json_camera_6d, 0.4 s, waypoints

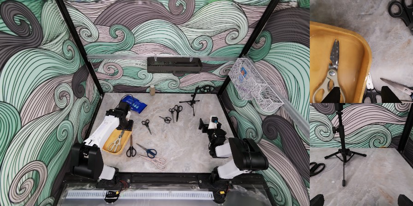R 379 124 903, 6 -68 73, 100 3 -6, 89. L -186 168 854, 4 43 90, 99 8 -8, 48. Camera 893, 1 -64 -77
{"right": {"position": [0.379, 0.124, 0.903], "rotation": [-0.021, -0.731, -0.682, 0.998, 0.026, -0.059], "gripper": 0.089}, "left": {"position": [-0.186, 0.168, 0.854], "rotation": [0.106, -0.898, 0.426, 0.994, 0.079, -0.081], "gripper": 0.048}}

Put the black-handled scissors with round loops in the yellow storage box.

{"right": {"position": [0.379, 0.123, 0.903], "rotation": [-0.021, -0.731, -0.682, 0.998, 0.026, -0.059], "gripper": 0.089}, "left": {"position": [-0.055, 0.148, 0.946], "rotation": [-0.383, -0.846, 0.372, 0.917, -0.300, 0.262], "gripper": 0.049}}
